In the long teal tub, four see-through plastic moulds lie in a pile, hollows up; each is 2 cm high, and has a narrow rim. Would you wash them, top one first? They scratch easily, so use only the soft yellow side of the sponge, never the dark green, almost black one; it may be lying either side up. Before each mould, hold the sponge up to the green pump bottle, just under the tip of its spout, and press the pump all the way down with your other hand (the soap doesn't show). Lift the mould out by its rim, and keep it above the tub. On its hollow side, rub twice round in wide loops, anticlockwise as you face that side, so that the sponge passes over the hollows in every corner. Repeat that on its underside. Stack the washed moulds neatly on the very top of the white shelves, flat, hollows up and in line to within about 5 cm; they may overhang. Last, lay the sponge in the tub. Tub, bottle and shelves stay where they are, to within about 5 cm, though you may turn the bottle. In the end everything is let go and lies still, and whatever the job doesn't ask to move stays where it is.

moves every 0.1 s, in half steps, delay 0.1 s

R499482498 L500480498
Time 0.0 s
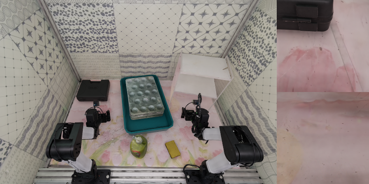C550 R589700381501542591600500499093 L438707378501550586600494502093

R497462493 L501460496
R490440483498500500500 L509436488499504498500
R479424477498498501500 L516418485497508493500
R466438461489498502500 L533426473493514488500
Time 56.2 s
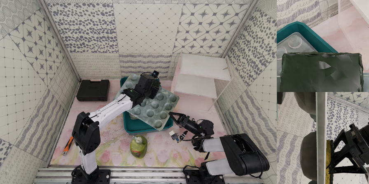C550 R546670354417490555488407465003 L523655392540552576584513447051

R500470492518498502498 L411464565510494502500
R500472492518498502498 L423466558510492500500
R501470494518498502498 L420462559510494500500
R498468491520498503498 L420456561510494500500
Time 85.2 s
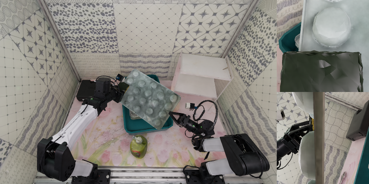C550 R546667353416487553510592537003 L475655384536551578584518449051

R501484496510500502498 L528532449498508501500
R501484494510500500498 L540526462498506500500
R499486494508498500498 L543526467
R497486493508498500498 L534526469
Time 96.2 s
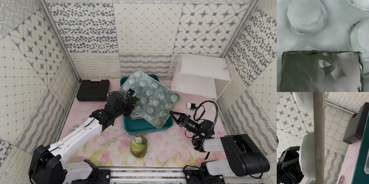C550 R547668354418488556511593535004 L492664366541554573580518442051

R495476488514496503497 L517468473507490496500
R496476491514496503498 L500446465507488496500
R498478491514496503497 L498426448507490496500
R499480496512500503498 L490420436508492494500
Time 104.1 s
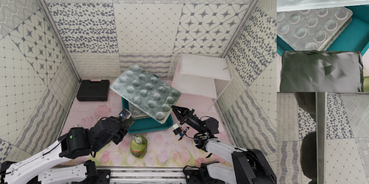C550 R546653354420479556515402485004 L485647326543559569574521436051

R520432529510532502497 L499516487489538514500
R530418530512536503497 L499514485489542512500
R537418527510542502497 L500516484489544512500
R537426525510538502497 L499516485489540510500
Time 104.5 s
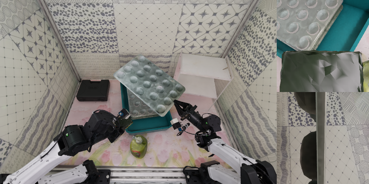C550 R549643357428476566514403480004 L482649327547565560563523426051

R548426524507544504497 L500518484488546509500
R558430526501548502497 L499522485486552509500
R547446519500540502497 L504518484488544505500
R556444517498542500497 L509520480488550505500
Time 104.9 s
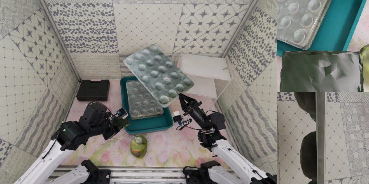C550 R554634360442474577512404476004 L478652328549572549551522417051

R561452519494544501497 L511522480486554505500
R575454524490550500497 L503526486486556507500
R583448524490554500497 L504528484486560505500
R588450527488556499497 L509534478485564505500
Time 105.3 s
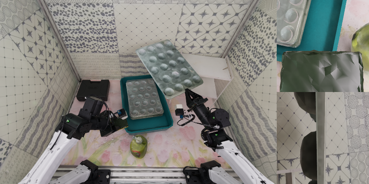C550 R562628363458478588508402480004 L477656329553578534532519407051

R590452527484556498497 L510534476483564502500
R592454528484558498497 L510530474484562498500
R592456530484558498497 L510528474484560496500
R589462531484556498497 L511532472484556496500
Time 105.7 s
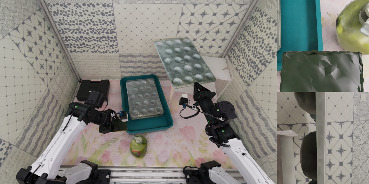C550 R573621368482487597503401487004 L476663330554583513505512401051

R590466529484556498497 L511534470483552494500
R585470522486554497497 L509534469483546494500
R578472516490550498497 L509534471483542492500
R566490509495542497497 L507538471483534492500
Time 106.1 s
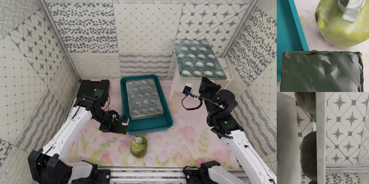C550 R584619375507498600500400498004 L477670329553585495481506402051

R554504505497534497497 L507544471483528492500
R537512499502522499497 L507534469485518492500
R524516495505514497497 L507522471485510492500
R516522493507508497497 L509510478488506491500
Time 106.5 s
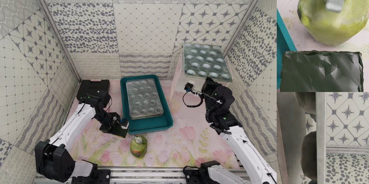C550 R590623377522504598499400504004 L476675328551585487469504405051

R512514493511506498497 L509506478488504491500
R510502492515504499497 L509506478485502492500
R510506492513504499497 L509506478485500492500
R510500492511504498497 L507506481487500495500
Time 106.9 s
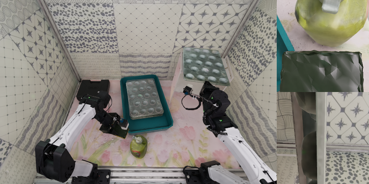C550 R591630377523504597499400504004 L477675328552584486467504406051

R510502492508504500497 L504504484489500495500
R510504492506504499497 L501500488492500498500
R510504492506504499497 L500500492
R508508492 L499500494
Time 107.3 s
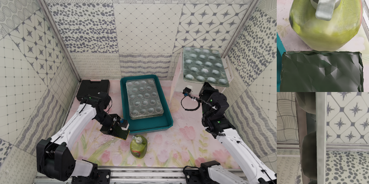C550 R591631377523501597499400502004 L478676326554582482467501406051

R510510492
R510508492
R510506492
R510502492500504500519
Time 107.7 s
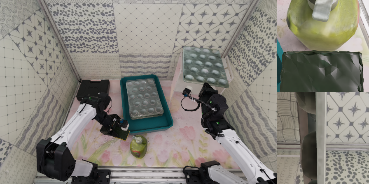C550 R591632377523499597499400500004 L478676325554582481467500406051

R508500492500504500519
R508496492500504500540
R508492494500502500535
R508492494500502500521
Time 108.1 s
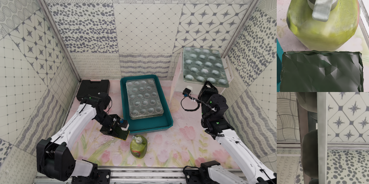C550 R591632377524500597499400500042 L478676325554582481467500406051

R506490493500502500505
R506488493
R506486493
R506484493
